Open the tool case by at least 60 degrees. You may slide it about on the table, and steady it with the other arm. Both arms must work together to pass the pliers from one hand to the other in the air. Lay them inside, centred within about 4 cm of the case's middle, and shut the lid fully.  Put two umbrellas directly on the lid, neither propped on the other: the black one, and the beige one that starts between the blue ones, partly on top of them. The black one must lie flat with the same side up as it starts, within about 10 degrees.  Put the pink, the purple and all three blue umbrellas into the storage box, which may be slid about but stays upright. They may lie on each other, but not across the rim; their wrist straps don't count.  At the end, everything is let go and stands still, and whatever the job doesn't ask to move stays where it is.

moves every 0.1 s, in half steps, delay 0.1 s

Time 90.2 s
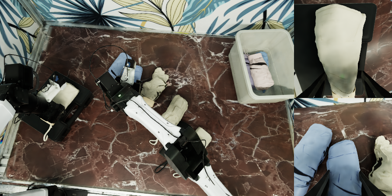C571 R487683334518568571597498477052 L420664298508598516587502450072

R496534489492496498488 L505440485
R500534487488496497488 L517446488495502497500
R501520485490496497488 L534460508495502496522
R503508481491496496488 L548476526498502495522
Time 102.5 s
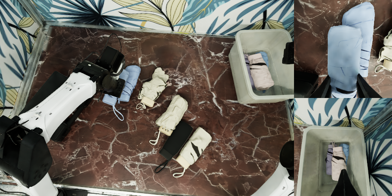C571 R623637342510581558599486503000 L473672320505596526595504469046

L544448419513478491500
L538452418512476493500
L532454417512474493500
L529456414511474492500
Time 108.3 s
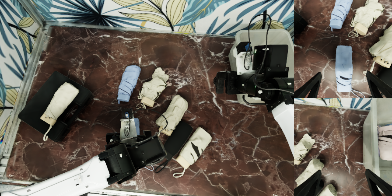C571 R570644316494586551600502509093 L489661277494585553600503507093

R434490458509506495500 L507490577481534502500
R440492459509508495500 L513498578479536501500
R442496460509510495500 L517502579479538501500
R441496462508510497500 L518500582480538499500
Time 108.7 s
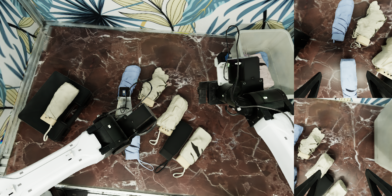C571 R557646309493586550599501512093 L486658291496588547600506499093

R441496462508510497500 L516498581481538497500
R443496461508510497500 L514498580481536497500
R443498461511510496500 L513500578479536497500
R444498459511510496500 L509502576479536498500
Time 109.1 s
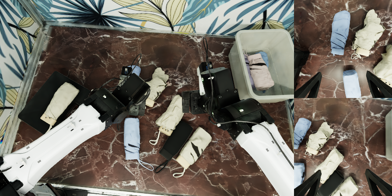C571 R544649303493587550599501513093 L485657306500591542599505487093

R443498461510512498500 L509506573479536498500
R444496464510512498500 L508508571479536498500
R446496465510512498500 L507522563481532497500
R446502465508512497500 L506536556481528497500
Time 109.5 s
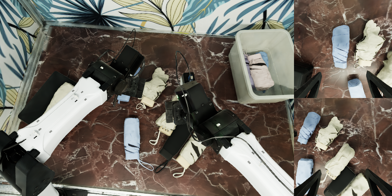C571 R532651296493586550599501513093 L485656321504593536597505476093

R446510465506512496500 L505558545484522497500
R444516464505510494500 L507570539488516497500
R444522464505510494500 L510560529492512494500
R443518466505510494500 L515544529495510491500
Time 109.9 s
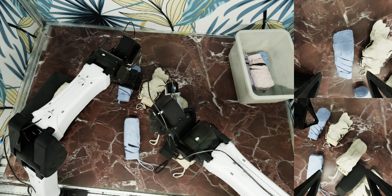C571 R520653288492586551599501514093 L483664328504595530595506470093

R444512468507512495500 L517524524498510490500
R443508472509512495500 L517514520501508489500
R441504471509510495500 L517506515501508489500
R442504469509510495500 L518506513501506489500
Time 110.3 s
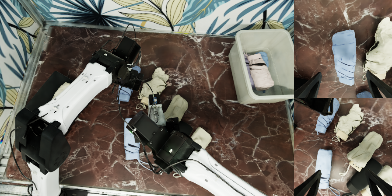C571 R508657281492586551599500514093 L483667330504596529595505468093

R443506470509510495500 L515506510498506490500
R445510471507510495500 L513506509498506490500
R454518475507510495500 L512506508497504492500
R463524480507510495500 L510506507498504495500
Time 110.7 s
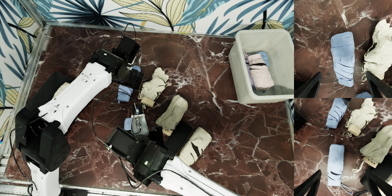C571 R495661275492586551599501514093 L484668330507596529594503467093

R479520488507510495500 L506502505
R485518495509508495500 L504500502
R488512501511508496500
R487510503513506497500
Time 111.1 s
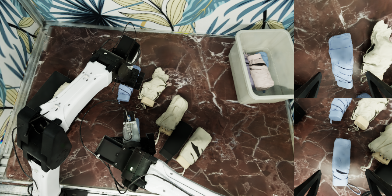C571 R491666271494587549599499513093 L485668331509596528594501465093

R490510502511506496500
R492508503511504496500
R496506503511504496500
R496504503511504496500
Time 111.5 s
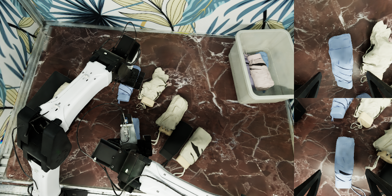C571 R488669270494586550599500512093 L485668331509596528594501465093

R496508503509504495500
R499512502510504494500
R503510504508504493500
R505502504510504494500
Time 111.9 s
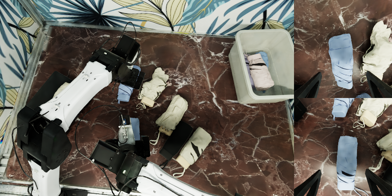C571 R486671270494586550599501512093 L485668331509596528594501465093

R506498505509504495500
R506496505509504495500
R509496504510502494500
R509496504508502493500
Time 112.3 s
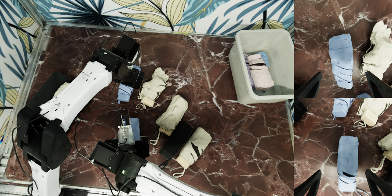C571 R486671270494586551599501511093 L485668331509596528594501465093

R510498503507502495500
R508500502504502495500
R508502502
R507502499
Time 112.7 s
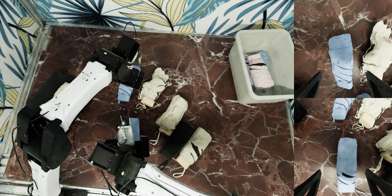C571 R486670271495584554599499510093 L485668331509596528594501465093

R505504498
R504504495
R504504497
R504504497
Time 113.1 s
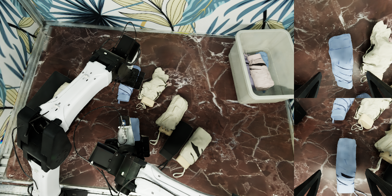C571 R487671271496584555600498510093 L485668331509596528594501465093

hold
hold
hold
hold
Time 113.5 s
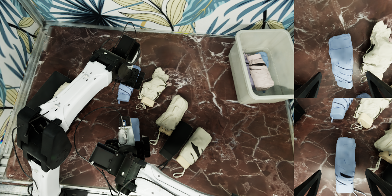C571 R487671271497584554599498510093 L485668331509596528594501465093

hold
R504504511498504499500
R509508522498508499500
R510524529498512499500
R508536533499512502500
R504546529500510504500
R497552521502506505500
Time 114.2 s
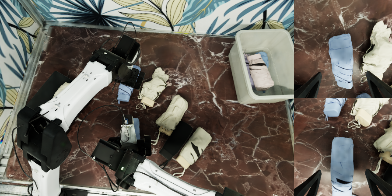C571 R490676273501585553600495506093 L485668331509596528594501465093

R494554513502504505500
R490554511502502505500
R490538511503502508500
R489524513503502508500
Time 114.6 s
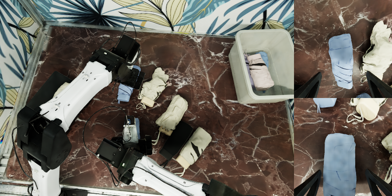C571 R491685273503585552600494505093 L485668331509596528594501465093

R489510513503502508494
R489502513503502508494
R495504511502502505488 L500510513500494500494
R497504510501502503488 L500518527500490500494
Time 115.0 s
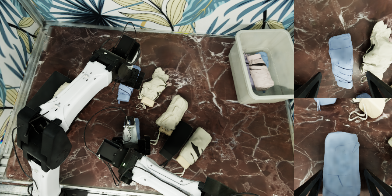C571 R490687274501585553600496505086 L485668331509596528594501465092

R498502508501502503488 L500526527500490500495
R498502508501502503488 L498532517499492502500
R498502508501502503488 L497534505499494502500
R499502506499502502488 L499534506
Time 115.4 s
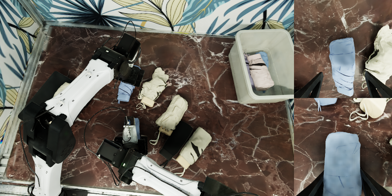C571 R489687274500584554600497505067 L485671334509596528595501468087

R498502504499502502488 L499548506
R499500502500500500488 L499564502
R500500500500500500488 L499572502
R500500500500500500488 L498572504
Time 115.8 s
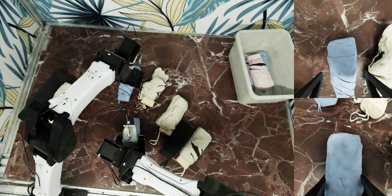C571 R489687275500584554600497504052 L485676334509596527595500469087

R500500500498500499488 L499556506
R501500498498500499488 L500540509
R501500498498500499494 L500524509504498500494
R501500498498500499494 L499516506504498500494
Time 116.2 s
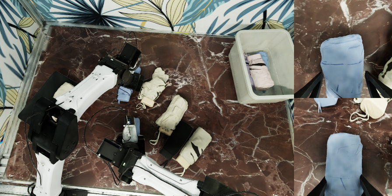C571 R489687275500584554600498504048 L485683334508596527595500469087

R500486500498500499494 L496516503504498502488
R500472500500500500504 L496518500501496503488
R500442500 L496514500501496503488
R498416499 L496514500501498503488
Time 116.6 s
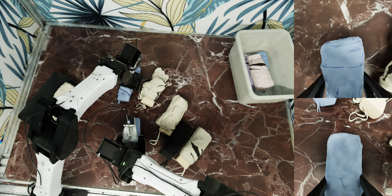C571 R490687274501585553600496504048 L485684335508595529595501469070

R495402502 L498514499500498500488
R499380511505500509500 L502512496500500500488
R506364514508500511500 L499510497500500500488
R506380514508500511500 L500508496497500501488
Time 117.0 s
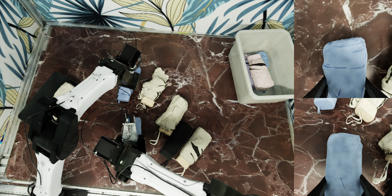C571 R491680274505586550600492504049 L485684335508595529595501470058

R523394520508500511500 L499508497497500501488
R540410527508498506500 L500508496497500501494
R557418533506496505500 L500508496497500501494
R568422538509496504500 L502508496497500501494
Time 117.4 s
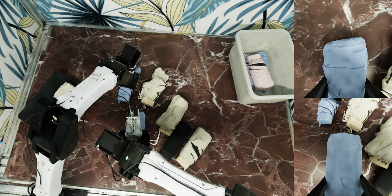C571 R495670278504586551600494502049 L485684335508595530595501470057

R571428537509494504500 L500494496497500501504
R567432535509492504500 L500482496
R559436534509490504500 L500452496
R552438530508490506500 L500422496497498501500
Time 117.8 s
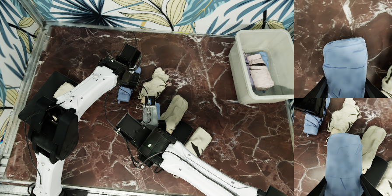C571 R509664284507586550600492499049 L485684335508595529595501470057

R537442525510490507500 L499412497
R540440527510490507500 L503398490504494497500
R548438530511490505500 L503394477504492497500
R556434536511490505500 L501404452503488499500
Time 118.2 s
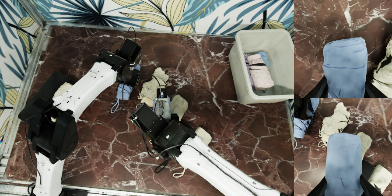C571 R517661288507587549600491501049 L484679334506596526596502472057

R565432541513492506500 L507398436508488497500
R564434538513492506500 L510404425513486495500
R561436534511490505500 L510420416513484495500
R558436535512488503500 L509436422514480494500
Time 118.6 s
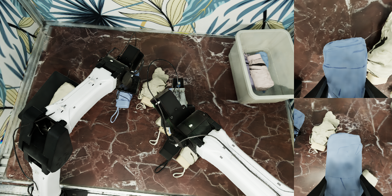C571 R530656295508586550600491499049 L484674323502597523597503477057

R558436535512488503500 L510446429514478494500
R559430538513488504500 L510446434517478493500
R558424542515488505500 L510444434517478493500
R554418544517488506500 L510442434518478491500
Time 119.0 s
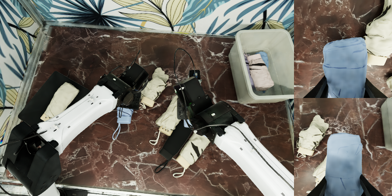C571 R542655300510588547599489499049 L485674308499597523599505485057

R552412548520488505500 L510444434517476493500
R552410548522488506500 L509448431517476493500
R553412546520488505500 L508452430514476494500
R555414547520488505500 L504460428514476494500
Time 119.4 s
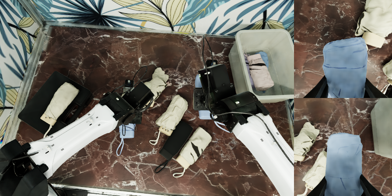C571 R554650306510588547599489499049 L487673294497597525600505494057

R554418549519486503500 L500466431514476494500
R554426549517486502500 L499480435512476495500
R554438549515486501500 L500490442512478495500
R554450549513486500500 L502490461512480495500
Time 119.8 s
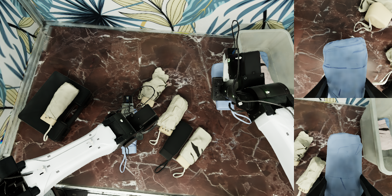C571 R565643311509586550600490499049 L487674282494597525600505502057

R556456550513486500500 L503484477512484493500
R556458550513488500500 L504472495512488493500
R557458552516488499500 L504464506514492494500
R559460553516488499500 L502460510512496493500
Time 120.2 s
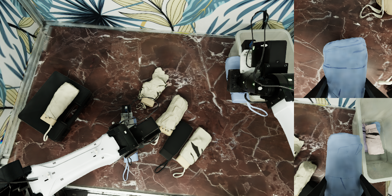C571 R579642318510587549599489499049 L487678275492597525599506510057

R559462553516486499500 L500460509512498495500
R559462556517486497500 L499462506511500496500
R561462557519486498500 L499462506511500496500
R561460557519488498500 L499468506508502497500
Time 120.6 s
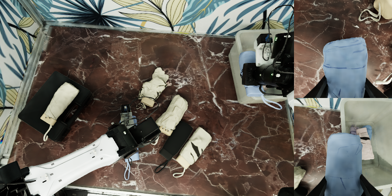C571 R592643323510587548599489499049 L487676276493596527599504511057

R561460557519488498500 L498478504
R561458557518488495500 L497492501
R559460556518486495500
R559462553517486497500
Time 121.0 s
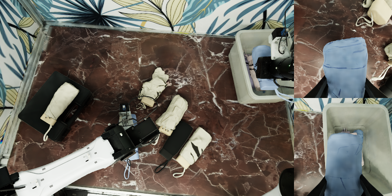C571 R604643329511586549599488498049 L487673277495595530599502511057

R552462548517488497500 L504498502
R538462541515488496500 L505498503
R526460537515488496500 L505498503
R518458536515488496500 L504498502
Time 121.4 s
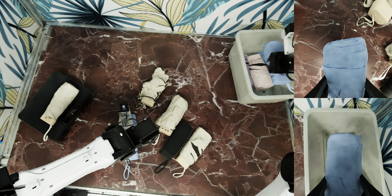C571 R616644334512586550599487499049 L487673277494595530599502511057

R515458534517488497500
R509460531516488499500
R509460527516490499500
R507460526517492497500
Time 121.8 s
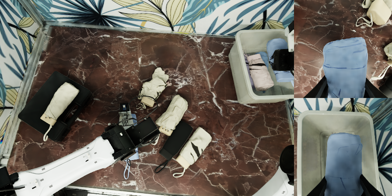C571 R620644337511586550599487500049 L487673277495595530599502511057

R506460525515492496500
R505458527515492496500
R507458530517490497500
R506460525516492499500
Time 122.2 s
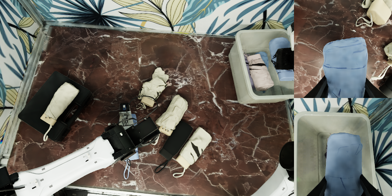C571 R622644338511586550599487501049 L487673277495595530599502511057

R501462521514492498500
R495460520514492498500
R489458522517492497500
R489458522517492497500
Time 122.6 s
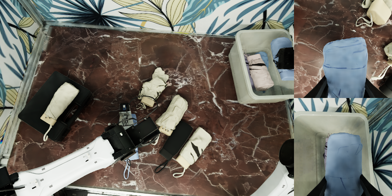C571 R624644338511586549599487501049 L487673277495595530599502511057

R489458522517492497500
R492458521517492497500
R496460518515494496500
R498464513513496497500
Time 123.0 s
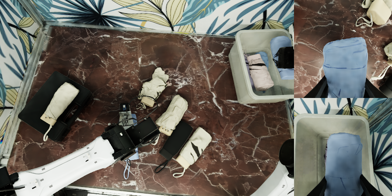C571 R623644339509585552599488502049 L487673277495595530599502511057

R499468506511498496500
R499476502508500497500
R499480497
R498488495
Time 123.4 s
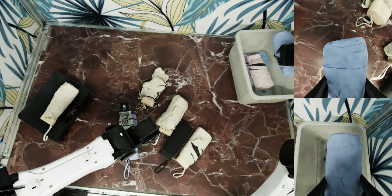C571 R623641342510583556599486503049 L487673277495595531599502511057

R498498495
R498508495
R499514497
R499512497
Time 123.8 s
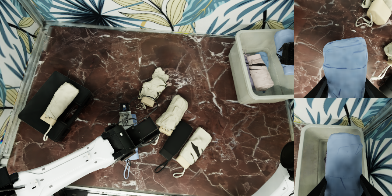C571 R623638341510581557599485503049 L487673277495595531599502511057

R501508498
R498506499
R500504500
hold
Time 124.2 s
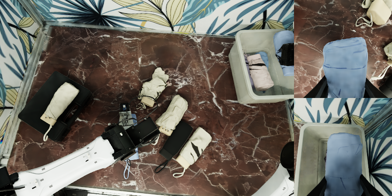C571 R623639341510582557599486503049 L487673277495595531599502511057

hold
R497510501498500504500 L500508500
R495516502496500507500 L500512500
R487536505497500516500 L500530500
R479556506495498524500 L498546499
R473580509493498532500 L497562496
R470592512493498537500 L494570495
R467596517496498536500 L496558498
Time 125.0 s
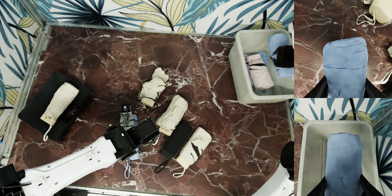C571 R620643341504583556600493504049 L488676277495595531599502511057

R464604518494498535500 L498544499
R462608519494498530500 L499528502
R461604521496500527500 L496522498
R459598520497500525500 L495520497499498502520
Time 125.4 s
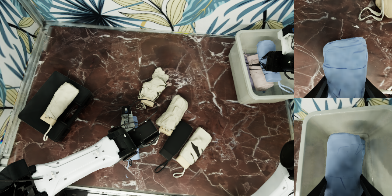C571 R615655341491584554600508504049 L488681277495595531599502511057

R454592522498498521500 L491520496498498504520
R459576520497498519500 L488504492498500504513
R467564517497498514500 L489490490
R480548513498498513500 L488460488
